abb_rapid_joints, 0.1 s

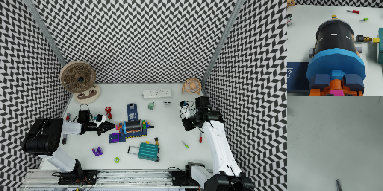R joints -6 64 59 -63 -13 -28, 248 -287 186, 38 18 -91, 43 -90 0, 0. L joints 0 97 30 11 78 55, 266 141 110, 12 -98 -16, -99 -12 1, 11. Camera -114 -60 871, 64 1 -77, 1 -100 -1
T_ROB_R: MoveAbsJ [-5.5,63.8,59.4,-63.1,-13.1,-27.8], vmax, fine, tool0;
T_ROB_R: g_MoveTo 0.0;
T_ROB_L: MoveAbsJ [0.2,96.5,30.1,11.1,78.0,54.8], vmax, fine, tool0;
T_ROB_L: g_MoveTo 10.5;

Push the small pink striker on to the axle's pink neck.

T_ROB_L: MoveAbsJ [1.8,96.7,32.1,2.0,78.8,62.0], vmax, fine, tool0;
T_ROB_L: g_MoveTo 27.9;
